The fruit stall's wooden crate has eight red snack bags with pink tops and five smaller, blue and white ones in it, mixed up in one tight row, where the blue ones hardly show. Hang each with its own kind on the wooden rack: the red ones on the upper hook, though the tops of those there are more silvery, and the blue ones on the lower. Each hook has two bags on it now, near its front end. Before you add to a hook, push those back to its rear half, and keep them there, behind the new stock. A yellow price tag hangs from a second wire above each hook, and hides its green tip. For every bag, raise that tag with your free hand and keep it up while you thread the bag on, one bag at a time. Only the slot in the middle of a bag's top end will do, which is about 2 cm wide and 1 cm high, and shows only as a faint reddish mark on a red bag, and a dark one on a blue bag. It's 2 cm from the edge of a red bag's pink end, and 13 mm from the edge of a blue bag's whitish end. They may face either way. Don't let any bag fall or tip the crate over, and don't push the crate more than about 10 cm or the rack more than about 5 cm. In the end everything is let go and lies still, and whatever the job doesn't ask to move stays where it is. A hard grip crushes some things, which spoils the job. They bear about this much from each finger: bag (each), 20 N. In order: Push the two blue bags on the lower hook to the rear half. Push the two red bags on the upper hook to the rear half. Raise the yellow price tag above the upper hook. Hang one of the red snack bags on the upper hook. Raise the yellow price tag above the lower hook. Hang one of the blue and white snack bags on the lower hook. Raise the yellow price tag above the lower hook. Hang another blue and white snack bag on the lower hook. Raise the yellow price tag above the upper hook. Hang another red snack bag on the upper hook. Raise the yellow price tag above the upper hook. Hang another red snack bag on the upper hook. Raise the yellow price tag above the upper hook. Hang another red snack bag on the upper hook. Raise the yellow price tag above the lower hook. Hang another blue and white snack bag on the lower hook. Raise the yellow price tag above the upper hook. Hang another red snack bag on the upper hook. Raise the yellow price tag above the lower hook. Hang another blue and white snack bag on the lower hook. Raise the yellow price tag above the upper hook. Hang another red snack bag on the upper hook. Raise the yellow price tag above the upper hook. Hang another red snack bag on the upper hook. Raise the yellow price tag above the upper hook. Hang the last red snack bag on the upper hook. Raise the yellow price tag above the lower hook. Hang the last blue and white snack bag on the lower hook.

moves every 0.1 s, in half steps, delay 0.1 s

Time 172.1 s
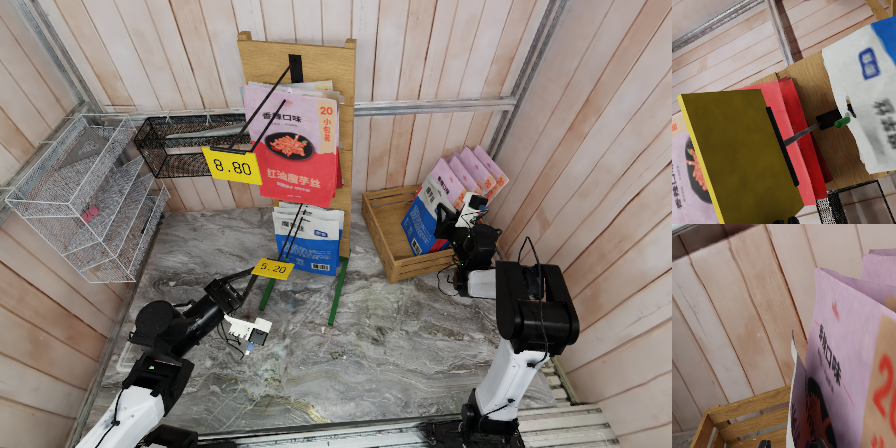C547 R571659416482495598592534518019 L456637349568492573473590535002

L504496498
L503496499
L501496498
hold
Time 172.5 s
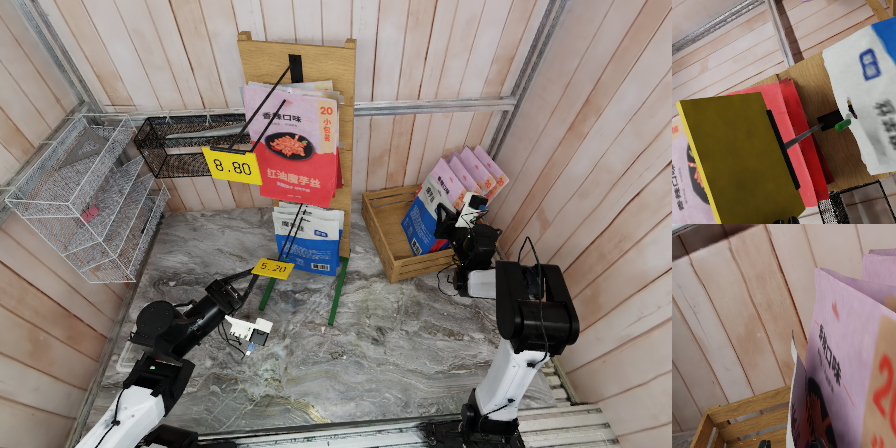C547 R571659416482495598592534518019 L457637349568492573473589535002

hold
hold
R500498500501500498487
R500498500501500498487
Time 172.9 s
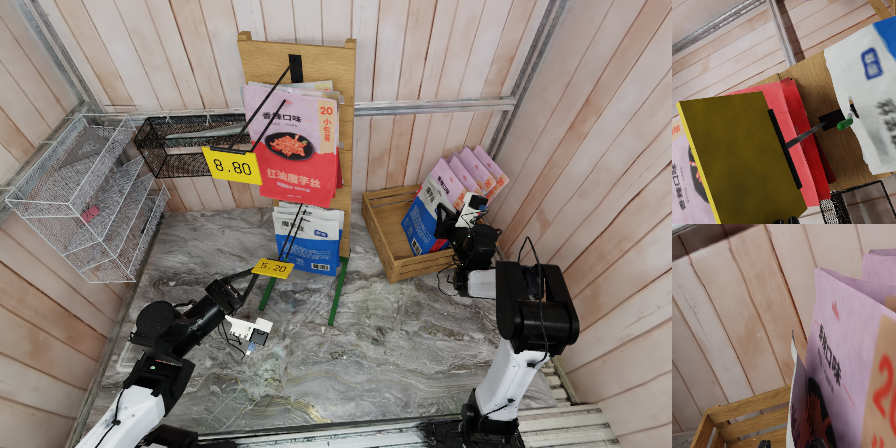C547 R571659416482495598592534518015 L457636349568491573473589536002

R500498500501500498495
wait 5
R500478500
R500458500
R496420500
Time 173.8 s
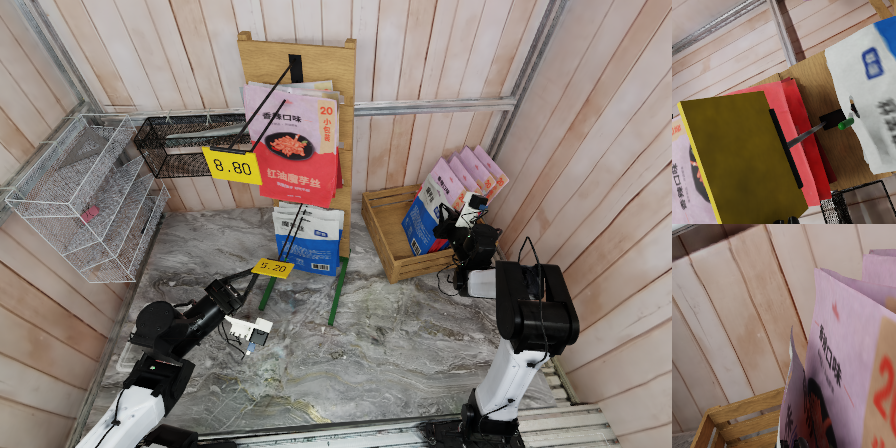C547 R570658416482496598592534518004 L457636349568491573473589536002

R493382496
R491352495
R491348495
R489368496
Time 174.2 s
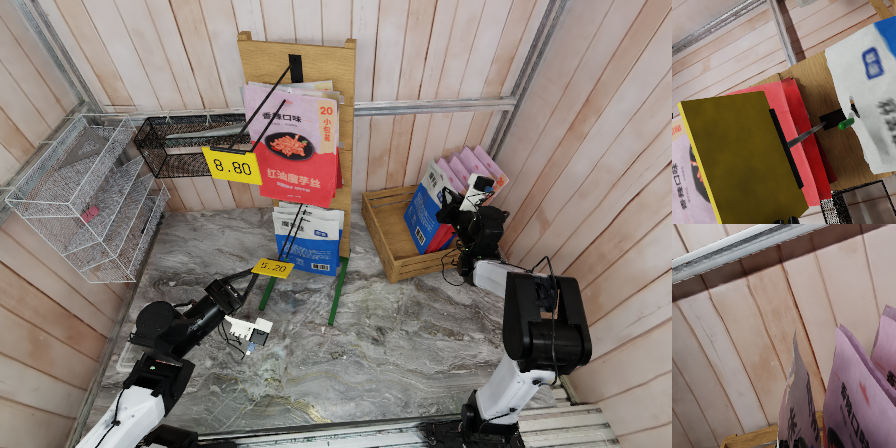C547 R569641417482493598592533520004 L457636349568491573473589536002

R489388496490502501500
R483422474488496500500
R477442449489488498500
R472476423493480496500
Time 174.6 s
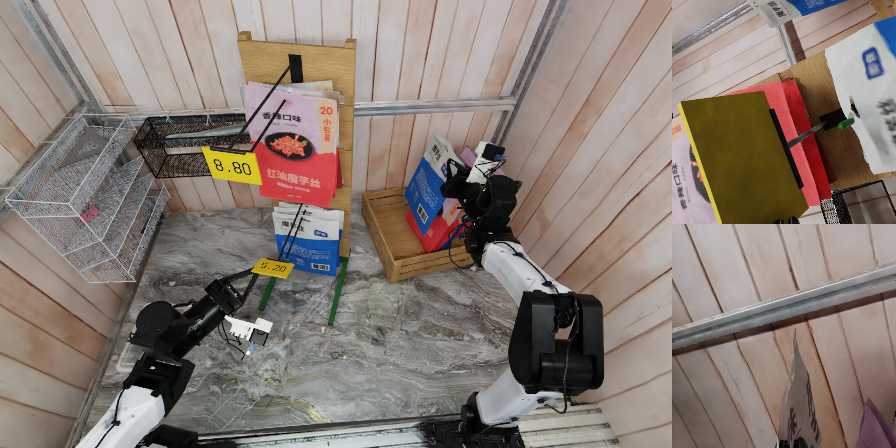C547 R567621417481491598592533521004 L457636349568491573473589536002

R463494410498474496500
R460514404500470496500
R468518429498476496500
R469512430502474497500
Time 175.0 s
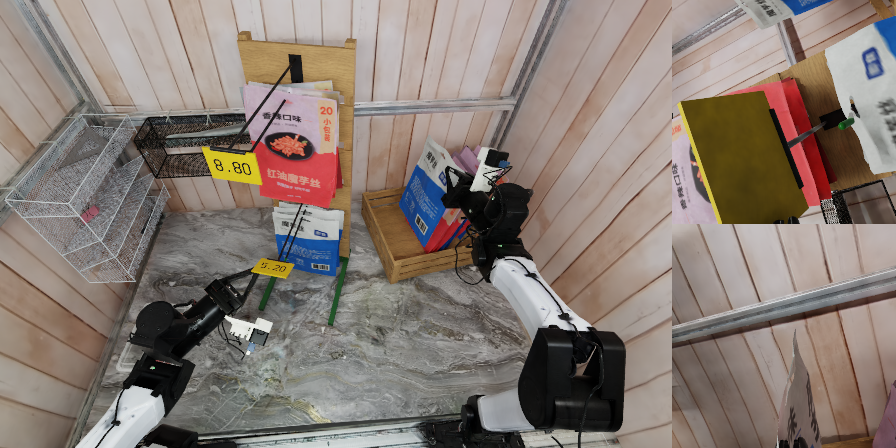C547 R562619405470493595590532530004 L457636349568491573473589536002

R469504423505474496500
R466508405506470494500
R472496425508476495500
R471494424510474495500
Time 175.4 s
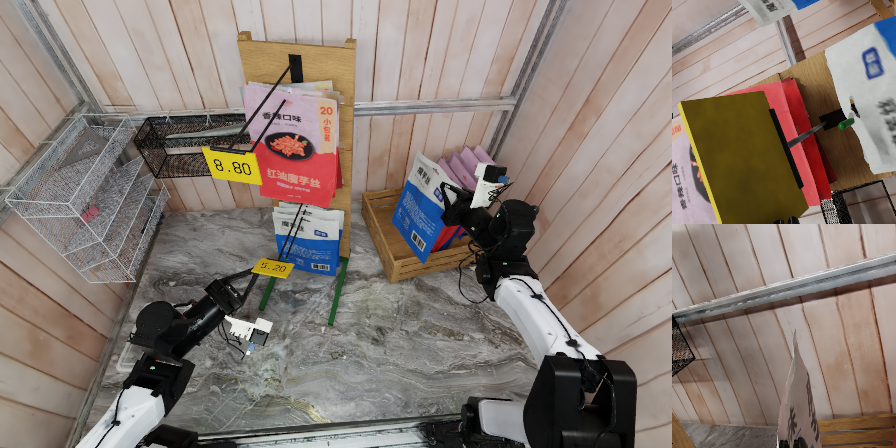C547 R557621394459493591586531541004 L457636349568491573473589536002

R468502420508474495500
R464514408508470495500
R471506427508476495500
R470502426508476495500
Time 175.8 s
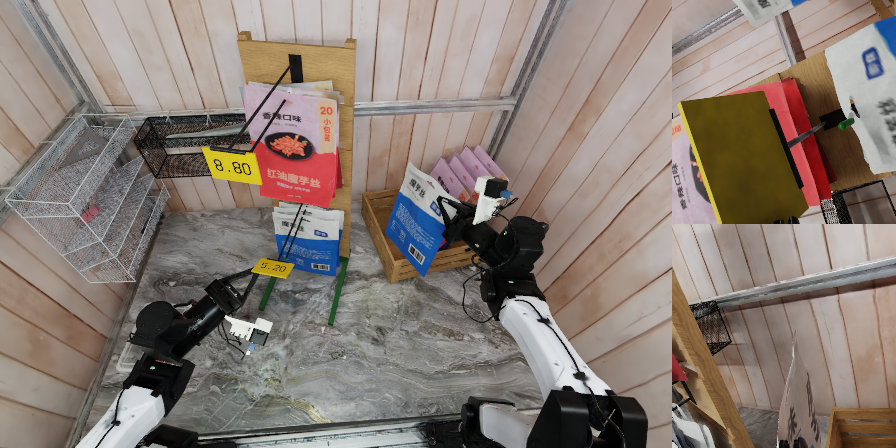C547 R553621383449491585581528551003 L457636349568491573473589536002

R468506420508474495500
R465512407506470494500
R473510428505476496500
R468514429502474497500
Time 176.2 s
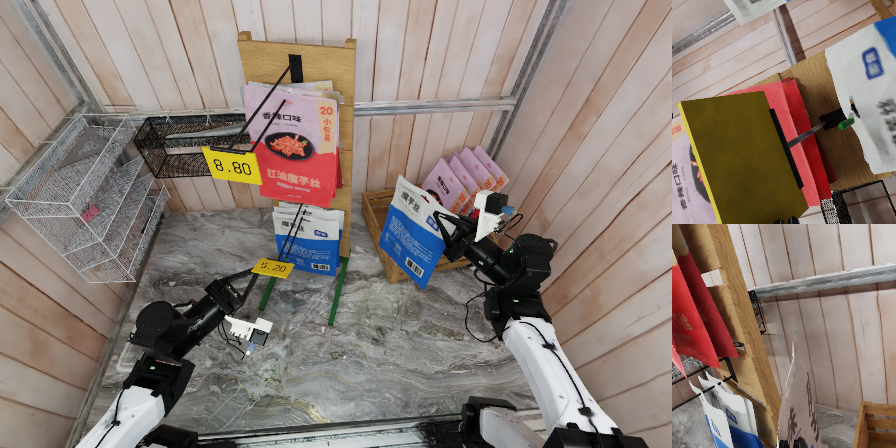C547 R548621372439489578575524562003 L457636349568491573473589536002

R464524427499472497500
R460530415499470497500
R449530414502468497500
R443534417499466497500
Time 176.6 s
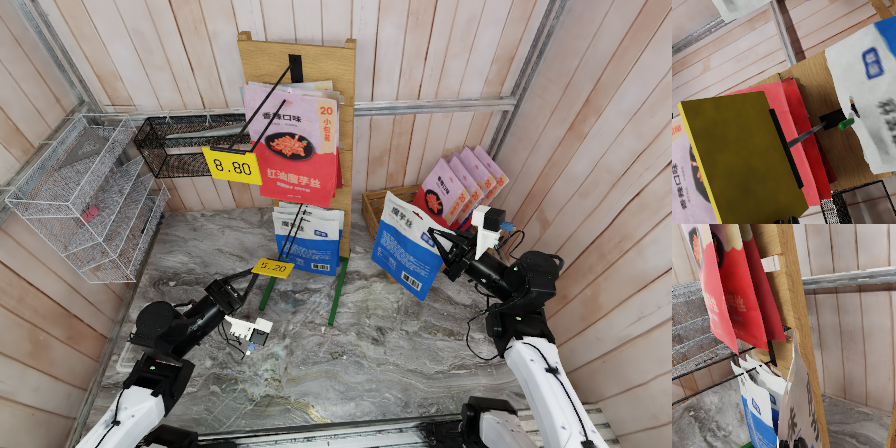C547 R543622361429487570567519572003 L457636349568491573473589536002

R442540426498468496500
R438544432498468496500
R434546439498470496500
R434550447498472496500
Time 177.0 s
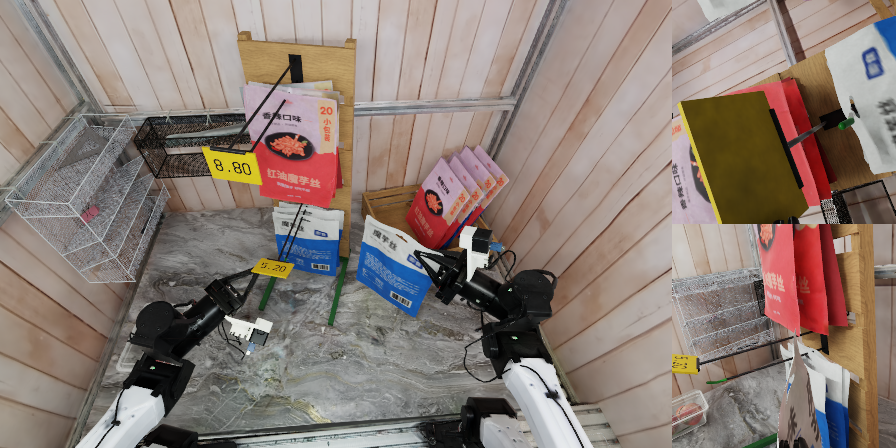C547 R534625350419487557555516582003 L457636349568491573473589536002

R433552453500474496500
R435552461503478495500
R433548467505480496500
R457534482505490499500
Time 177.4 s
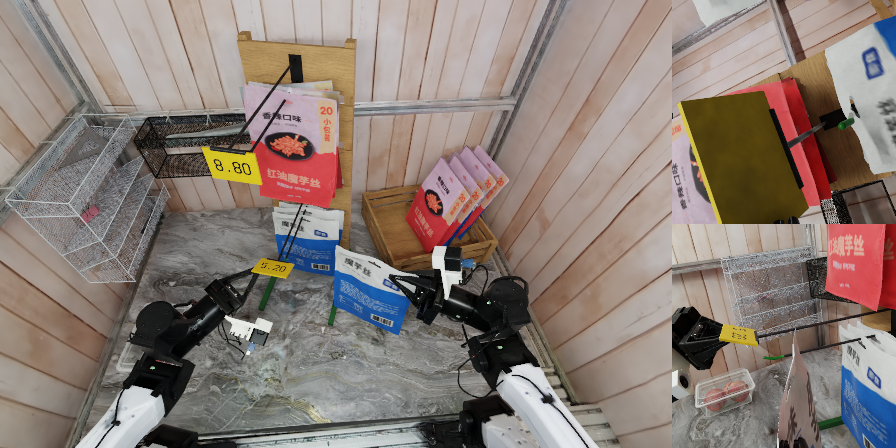C547 R521631341409489540539515591003 L457636349568491573473589536002

R455532489505494499500
R449536492507494497500
R437540488507490497500
R431538494507490497500
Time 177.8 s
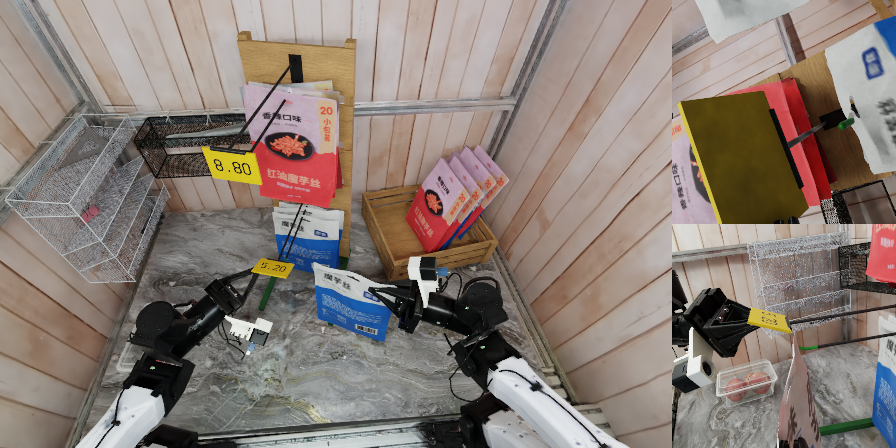C547 R511637338405491531530514594003 L457636349568491573473589536002

R430532505507494500500
R439522508509498501500
R439508517511502504500
R437490527515504507500
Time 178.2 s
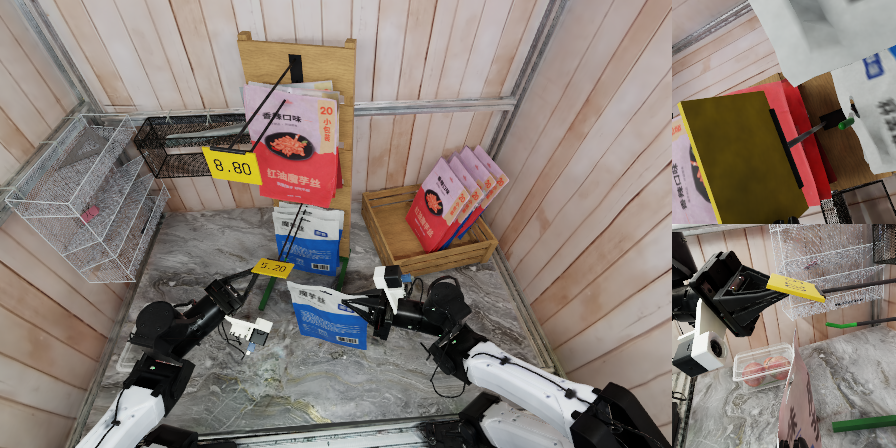C547 R498646337403495524523516596003 L457636349568491573473589536002

R440482530514504508500
R440478534514506508500
R443478533511506509500
R441482532509506508500
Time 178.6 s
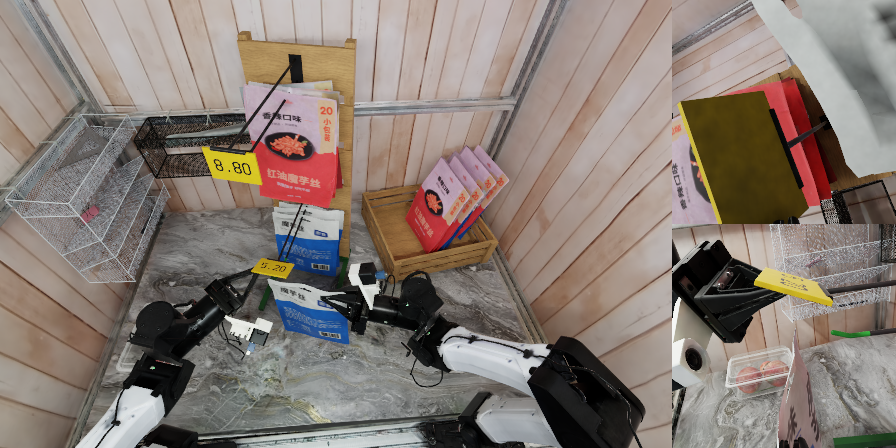C547 R487648341403495523522514597003 L457636349568491573473589536002

R462484524508506507500
R472486520509506505500
R475486518509506505500
R471488518507504504500
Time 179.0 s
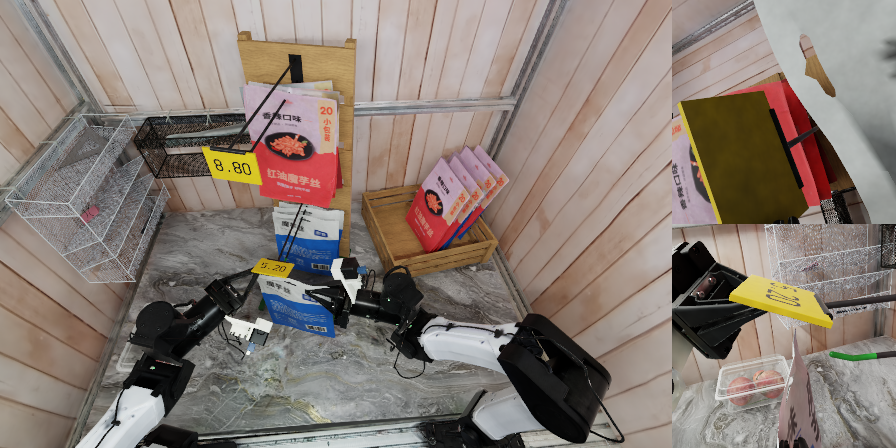C547 R480648344403494524523512597003 L457636349568491573473589536002

R475492515504502505500
R480492514504502505500
R484490511504502505500
R483490509504502505500
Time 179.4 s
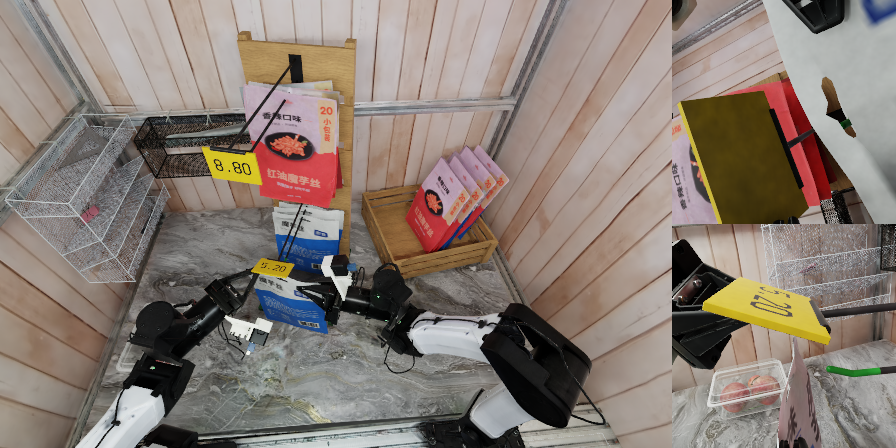C547 R475648347403494524523512597003 L457636349568491573473589536002

R483488509504502505500
R483490509505502503500
R489490507
R495490504
